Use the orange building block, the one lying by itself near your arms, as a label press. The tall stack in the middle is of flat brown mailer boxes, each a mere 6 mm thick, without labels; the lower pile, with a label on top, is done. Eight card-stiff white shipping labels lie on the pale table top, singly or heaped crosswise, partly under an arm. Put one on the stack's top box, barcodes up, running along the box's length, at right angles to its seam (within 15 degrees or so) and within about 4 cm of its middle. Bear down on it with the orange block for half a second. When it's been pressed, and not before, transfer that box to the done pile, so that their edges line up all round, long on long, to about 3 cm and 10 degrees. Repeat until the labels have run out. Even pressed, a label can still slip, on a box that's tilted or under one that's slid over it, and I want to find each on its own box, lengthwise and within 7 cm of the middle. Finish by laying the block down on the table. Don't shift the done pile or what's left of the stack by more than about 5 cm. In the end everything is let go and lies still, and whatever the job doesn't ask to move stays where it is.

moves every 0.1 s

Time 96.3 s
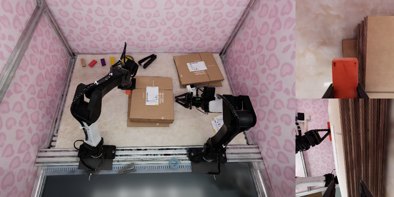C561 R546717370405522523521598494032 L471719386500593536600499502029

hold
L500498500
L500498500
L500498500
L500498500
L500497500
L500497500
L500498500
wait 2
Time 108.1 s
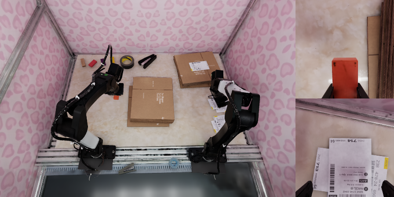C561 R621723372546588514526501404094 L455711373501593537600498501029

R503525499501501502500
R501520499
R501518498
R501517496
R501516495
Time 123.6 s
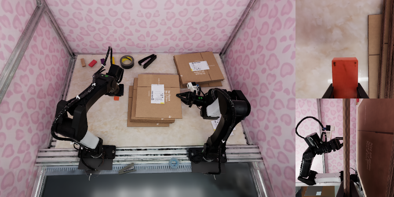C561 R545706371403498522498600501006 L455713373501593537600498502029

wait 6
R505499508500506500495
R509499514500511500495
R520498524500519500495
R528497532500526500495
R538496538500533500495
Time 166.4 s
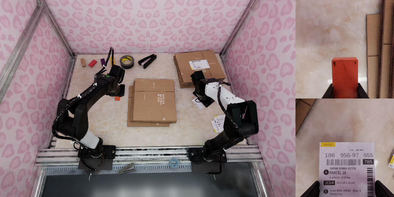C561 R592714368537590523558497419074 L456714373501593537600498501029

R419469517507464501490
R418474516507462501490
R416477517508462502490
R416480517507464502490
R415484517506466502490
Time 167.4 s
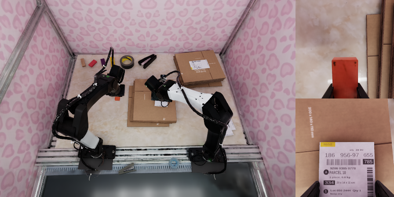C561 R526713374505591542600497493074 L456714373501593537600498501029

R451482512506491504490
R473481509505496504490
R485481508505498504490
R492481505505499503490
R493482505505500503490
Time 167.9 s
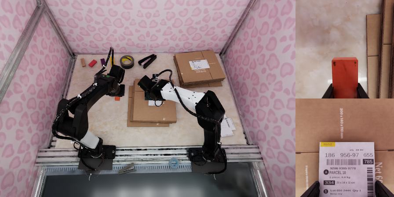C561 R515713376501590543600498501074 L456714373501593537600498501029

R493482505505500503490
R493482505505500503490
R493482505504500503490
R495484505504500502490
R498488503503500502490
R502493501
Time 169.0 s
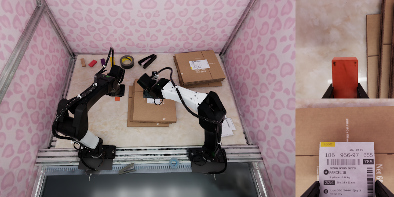C561 R513708377498589546600502502074 L456714373501593537600498501029

R501503500
R501502500
hold
hold
hold
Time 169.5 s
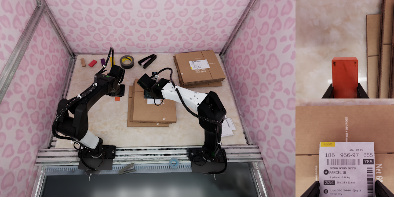C561 R514709377498589546600501502074 L456714373501593537600498501029

hold
R499505502501499501490
R498510503503498503490
R501519501502498502490
R502523499
R501518500501499501490
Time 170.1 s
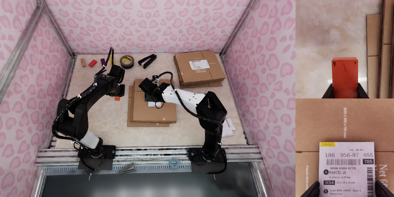C561 R515716376498589546600501504074 L456714373501593537600498501029

R500514500500500501490
R498506501
R499504500
R501505499499500499522
R502504498498500499522
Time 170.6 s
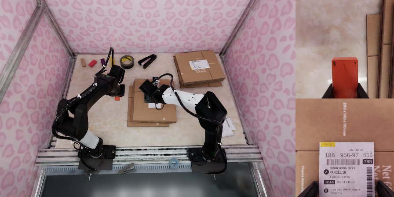C561 R515718376497588547600501504087 L456714373501593537600498501029

R503499497498500498515
R504493496497500498500
R501488493496499500500
R497482490495499502500
R497475485490497512490 L500500500500498500490
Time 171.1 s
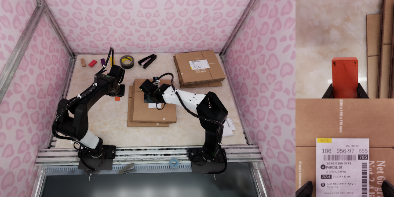C561 R516717374498589545600500504094 L456714373501593537600498501029

R499472480484495521490
R512472481477494534472 L508500499500495500490
R526479484472493542477 L517500498500493500490
R536486488475492547471 L540501497500492501490
R534487491481490551482 L559500495500492501490
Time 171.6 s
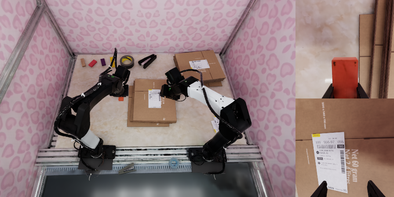C561 R532708372461589524591541496050 L464715373500593536600498504029

R533487489492489554483 L572501494500493501490
R534482490502490557491 L574502492500493502490
R535485491509493555490 L573502493500493502490
R534485496514495553494 L573502495500494503490
R521492502516495545495 L561505497501496502490
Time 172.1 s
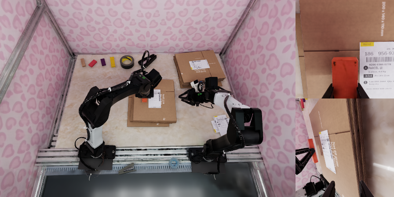C561 R555712370419553526552585489033 L500716372502593537600497503029

R511499506517495538500 L550509498501497502490
R497508505513495530500 L526518494499498504490
R491511503509496524500 L511524495497498505490
R488506504505497517500 L494536488493499509490
R487502505502498512500 L487544483490499512490
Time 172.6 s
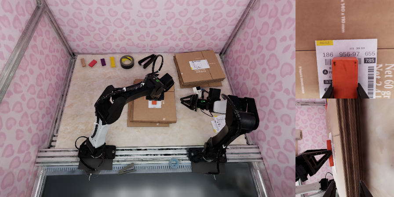C561 R555721370409527530527596494031 L511722370500593536600499503029

R485498504501497508500 L484548481489500513490
R483499501500496506500 L481554479487500515490
R484501498498496505500 L481553480487499514490
R488504496497496505500 L481553480488499514490
R492505495496497504500 L481553479487500513490
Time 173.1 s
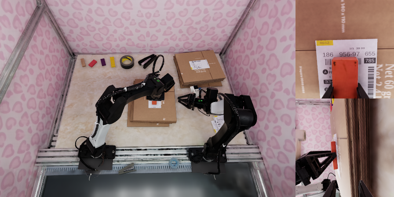C561 R551720372407523530523597496031 L511722370499593536600500503029

R495505495497497503500 L482552479487500513490
R495504495497497503500 L481552479488500513490
R496504495497497503500 L480552480488499513490
R495504495497497503500 L490518491495499507490
R495504495497497503500 L499484501503499500490
R496503495498497503500 L500480502502500500490
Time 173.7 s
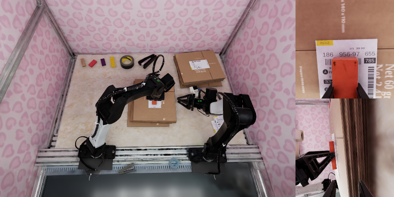C561 R550721371407523529522597494031 L511721371499593536600500503029

R497500496499498503500 L501477502502501499490
R498499497 L486477508502503499490
R499498498 L469480513502504499490
L445484520502505500490
L432488524502505499490
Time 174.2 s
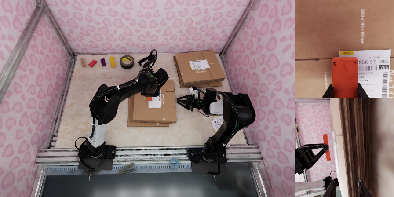C561 R549721370406521527520598494031 L501717376500593537600499502029

L428492525502505499490
L430495525502504499490
L445499520502503499490
L459502516502502498490
L483508508502503498490
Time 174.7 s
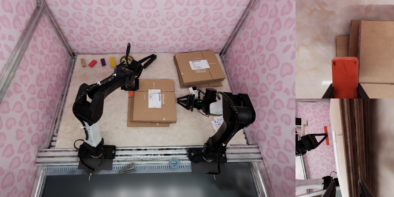C561 R549721370406521527520598494031 L474718385498593536600500506029

L498513502502502498490
L505512497501502499490
L505511495500502499490
L503508496
L503507495
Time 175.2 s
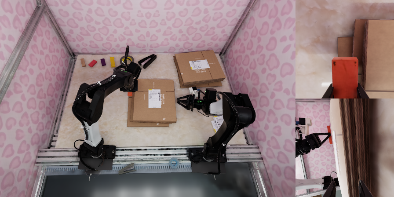C561 R549721370406521527520598494031 L473722385499593537600499506029

L503505496
L502504496
L502504495
L502504495
L502504495
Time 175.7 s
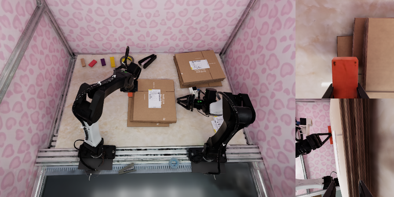C561 R549721370406521527520598494031 L473722385499593537600498506029

L502502497
hold
hold
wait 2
R500501501500500499494 L503500498
R500501501500500499494 L506501496500499500490
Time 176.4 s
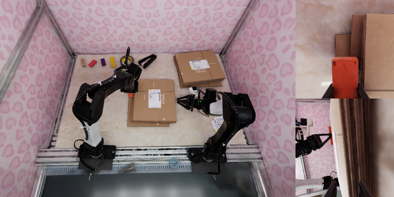C561 R549721370406521527520598494027 L474723384500593536600498504029

L511501492
L513501489500497501490
L515501487500497500490
L518501485499497500490
R500499502 L519501483499497500490
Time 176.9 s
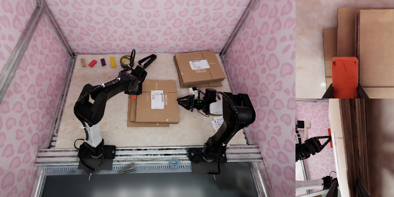C561 R549722370406522527520598493026 L480723380499593538600499504029

R500498502 L519501482498497500490
R500498502 L516502484498498500490
R500498502 L515502485
R500498501 L509502490497499500490
R500498501 L505502492497500500490
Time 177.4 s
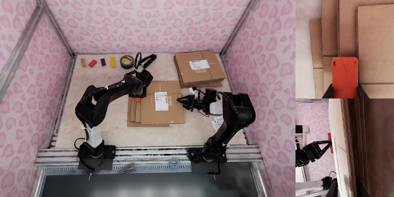C561 R550722370406522527521597493026 L486723376499592538600500503029

R500498501 L497496496
R500498501 L491489497498499499490
R500498500 L491489497
R499498500 L493489498
L494490500
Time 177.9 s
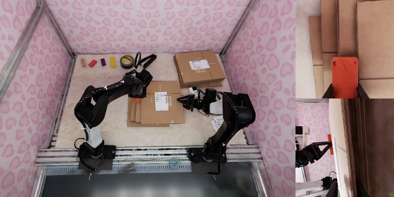C561 R550722370406522527521598493026 L486722375500593536600499503029

L494492500
L494492500
L494492501
L495493501
L498495501
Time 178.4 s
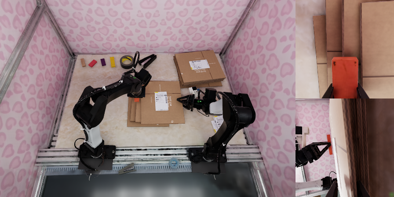C561 R549722370406522527521598494026 L484721375500593536600499504029

L500497501
L501498501
L501498502
L501498502
L501498502
L501498502
L501498502
hold
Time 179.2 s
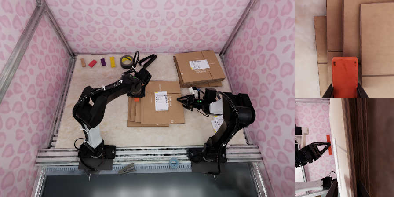C561 R549722371406522527521598494026 L484720375500593536600499504029

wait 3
R498499502 L496497499500501501490
R496498504500501501500 L492493499499502501490
R492498504 L475489497500504501490
R488499505 L461487495500505500490
R489503502 L444492488500504500490
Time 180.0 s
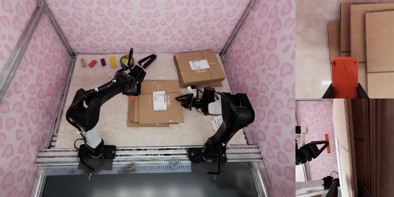C561 R547720371406520526519598495026 L478716376501593538600498502029

R491506501 L435501482499503501490
R496509501498502499500 L445508482498502501490
R499509502498502498500 L459509486498501501490
R501510502497502498475 L482509492
R502510502497502498475 L494509495499502500490
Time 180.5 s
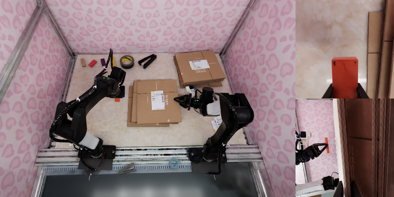C561 R544718371405518526519598499010 L456714370499593538600499505029

R502510502497502499490 L501509497
R502516500492503498493 L502509497
R503511501492504499494 L502509497
R502504502493504501494 L502509497
R502487503497503506494 L502506498
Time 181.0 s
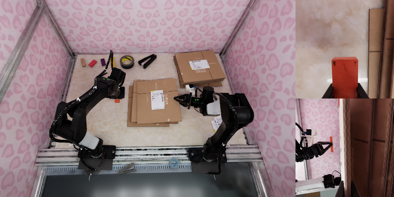C561 R543716371404515525516599502007 L456715370499593537600499504029

R502472503500502511494 L502503500
R502466501502502514495 L502502500
R503460501506502515495 L501503499
R502473500505501512495 L500502499
R502484499504500509495
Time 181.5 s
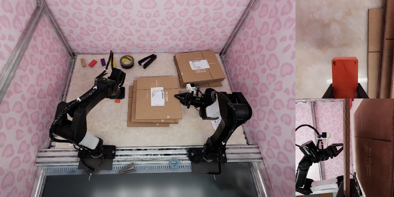C561 R543709371404504528503600497006 L456716370500593538600498504029

R503490499504499505495
R503492499505499503495
R503490499506499502495
R503492499506499501495
R503494499505500500495
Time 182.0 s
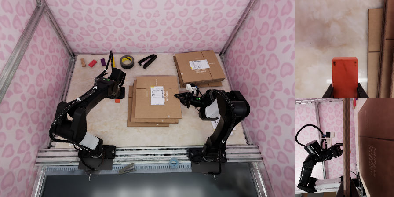C561 R543708371404500527499600497006 L456716370500593538600498504029

R503495499504500500495
R503496500504500500495
R502496500503500500495
R501498500
hold
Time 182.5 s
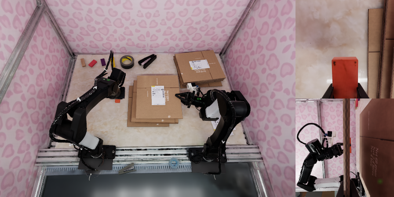C561 R543706371404498527499600501006 L456716370500593538600499504029

hold
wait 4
R505500507500505500495
R509500513500510500495
R521499524500519500495
R530498533500527500495
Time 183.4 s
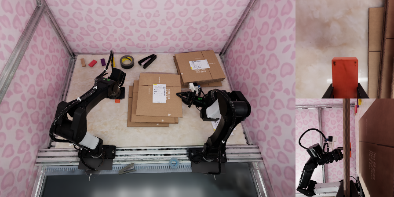C561 R547707374407499536499600500006 L456716370500593537600499504029

R541496542500535500495
R547494546501539500495
R551491547502541499495
R553489547502542499495
R555488545503542499495
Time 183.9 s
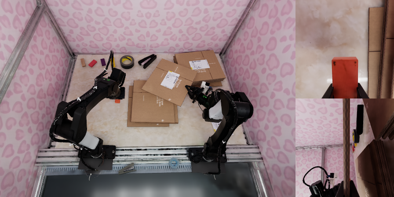C561 R563708389432502573500600498006 L456716370500593537600499504029

R556489543502542499495
R559489542502542499495
R561488541503543499495
R560488539503542498495
R559491536503542498495
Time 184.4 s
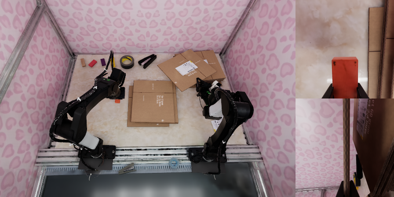C561 R584707403475502597501600498006 L456716370500593537600499504029

R553494533502539499495
R547498531501536499495
R535499526502528500495
R526499522502521500495
R514505515502513500495
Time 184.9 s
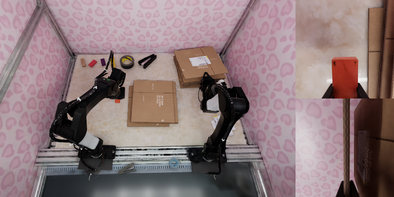C561 R598708412510502599502600498006 L456716370500593537600499504029

R506509510501506500495
R501513507500503501495
R499512506500501501495
R498511506499501501514
R498517504496501501505
